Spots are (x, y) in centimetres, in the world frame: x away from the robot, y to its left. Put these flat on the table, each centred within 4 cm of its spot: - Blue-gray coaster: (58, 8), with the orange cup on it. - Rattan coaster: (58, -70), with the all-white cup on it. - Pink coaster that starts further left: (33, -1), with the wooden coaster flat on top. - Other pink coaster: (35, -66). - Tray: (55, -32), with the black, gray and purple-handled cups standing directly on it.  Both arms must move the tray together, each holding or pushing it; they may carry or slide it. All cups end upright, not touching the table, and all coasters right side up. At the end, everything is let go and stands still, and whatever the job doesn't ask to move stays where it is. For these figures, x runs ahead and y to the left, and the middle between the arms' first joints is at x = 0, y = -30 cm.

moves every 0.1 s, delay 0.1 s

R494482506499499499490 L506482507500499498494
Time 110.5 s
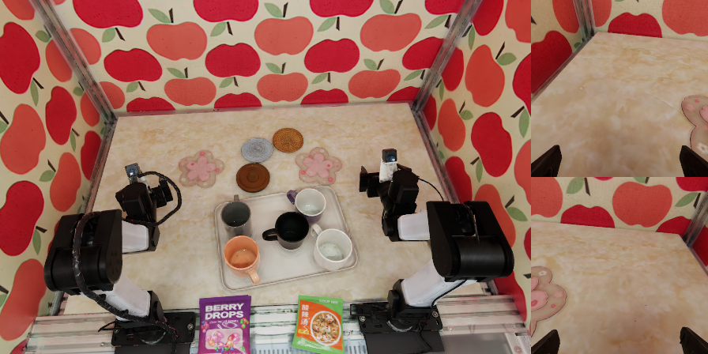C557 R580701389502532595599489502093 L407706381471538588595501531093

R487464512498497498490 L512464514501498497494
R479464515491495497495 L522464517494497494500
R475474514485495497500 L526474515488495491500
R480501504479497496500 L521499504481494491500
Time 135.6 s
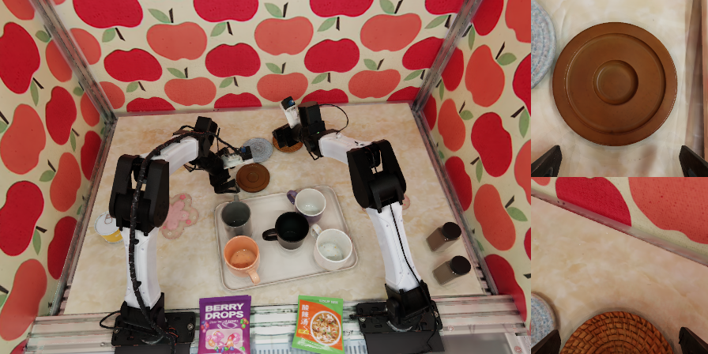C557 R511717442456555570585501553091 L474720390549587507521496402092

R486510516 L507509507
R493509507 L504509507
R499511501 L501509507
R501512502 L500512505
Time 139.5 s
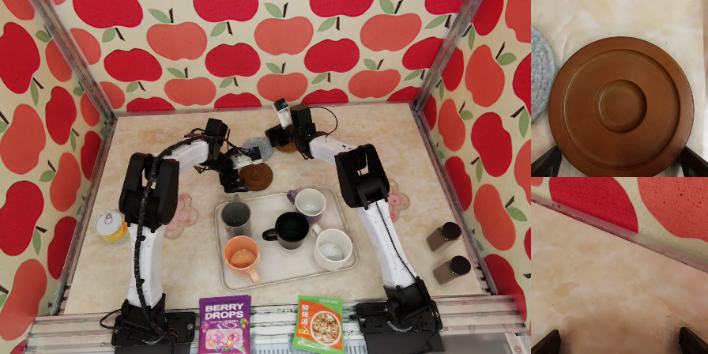C557 R506723448453551572584501554091 L481723394552585511520500402092

R504517494495501497500 L496508496498499502507
R504517494495501497500 L496508496497499502500
R504517494495501497500 L496507496498499502500
R504517494495501497500 L496507496498499502500
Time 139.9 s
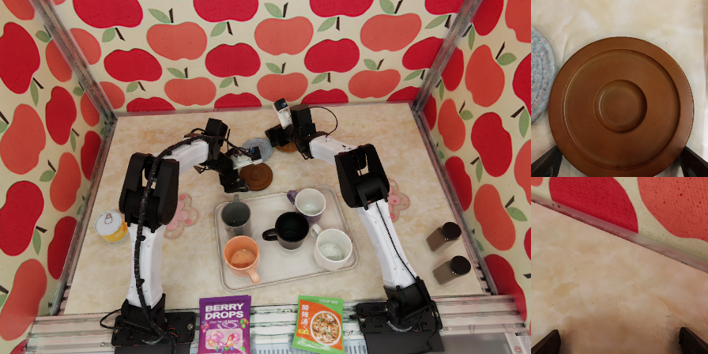C557 R506723448453552572584501554091 L481723394552585511520500402092

R504517494495501497500 L496507496498499502500
R504517494495501497500 L496507496498499502500
R504517494495501497500 L496508496497499502500
R504517494495501497500 L496507496498499502500
R504517494496501497500 L496507496498499502500
R504517494496501497500 L496507496498499502500
R506520490493501497500 L499493500500500500500
R508523485491501496500 L503479504502500498500
R508523485491501496500 L503480504
R510526481489501495500 L507466509505500496500
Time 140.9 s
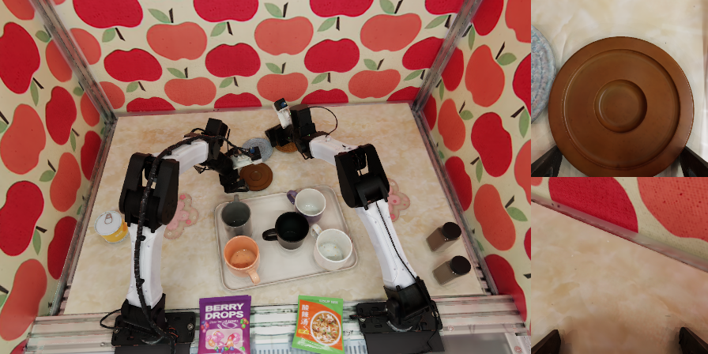C557 R506723448454552572584501554091 L481723393551585509521498402092

R512529476487501494500 L511453515508501494500
R512529477486501494500 L511454516509501494500
R522531478486502493500 L497450512508496494500
R532534480486503492500 L482449505506491495500
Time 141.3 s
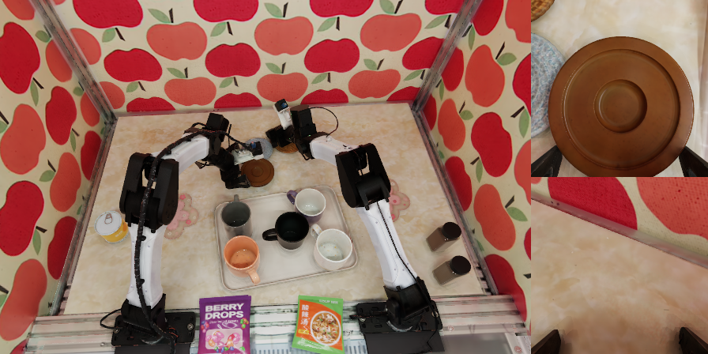C557 R507723447454553572585501553091 L482719395552585511521500402092

R532534479486503492500 L481450502506491495500
R537534479487501493500 L470452503508487496500
R543533478487500494500 L463460504508483496500
R545532479488499494500 L462468502508483497500
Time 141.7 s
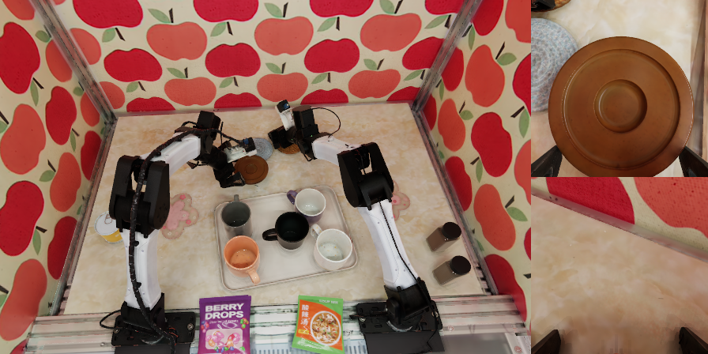C557 R511723444455554571584501554091 L472714391550585515535496406092

R551531478488498494500 L461471502509481497500
R555530477489496495500 L462471502511479498500
R550530477489497495500 L470469503511483498500
R552529478489496496500 L470468503512481498500
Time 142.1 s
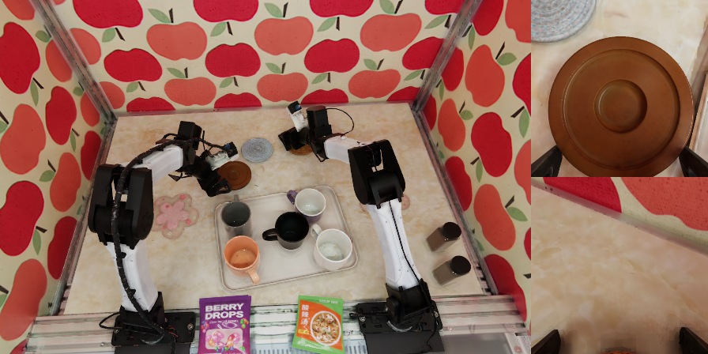C557 R521723443452555569582501557091 L462715386546586521551494414092

R553528477490496496500 L468470501513478498500
R545528477490497496500 L473472500512482498500
R550527477490496496500 L472471499512480498500
R551526478490495496500 L470471500513478498500
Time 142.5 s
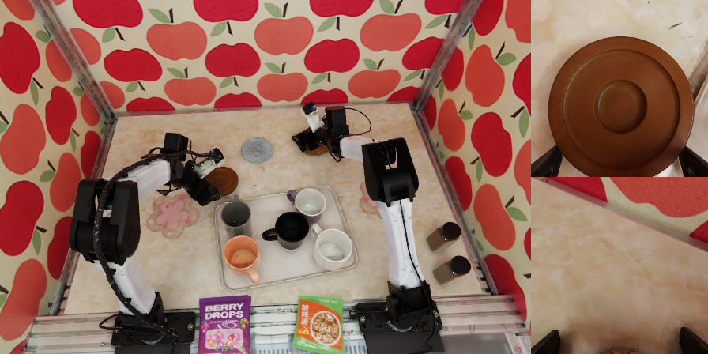C557 R531723442449555566580501560091 L454715381540587530566496425092

R543525478490496496500 L475473500512482499500
R548525478490497496500 L472473498511480499500
R550523478491496496500 L471474497512479499500
R543523479491497497500 L475476497511482499500
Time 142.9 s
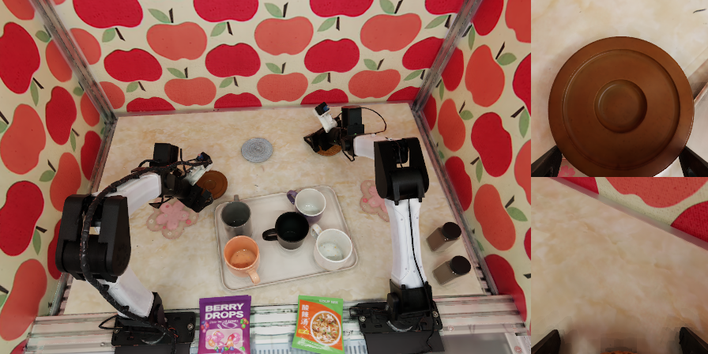C557 R541723441445555563576501565092 L446715374533587537579496439092

R548522480491496497500 L472476494511480500500
R549522480491496497500 L471476494512479500500
R542521481491497496500 L474477494511482500500
R543521483492497496500 L472480492510482500500
